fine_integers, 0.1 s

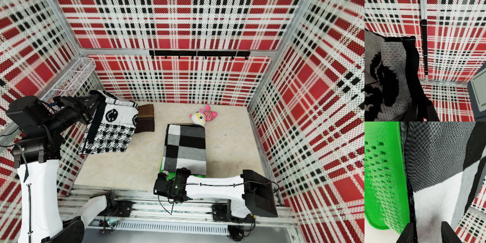R 157 -59 134, 70 -8 -71, 71 -6 70, 29. L 296 277 497, 91 -41 -11, 10 -3 99, 9. Camera -90 -62 862, 62 3 -79, 4 -100 0
15684,-5937,13407,18300,16683,6638,2864,29626,27690,49682,14610,9609,8406,884

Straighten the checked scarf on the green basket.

15641,-5910,13731,18308,16670,6631,3044,29594,27441,49686,14617,9607,8397,0
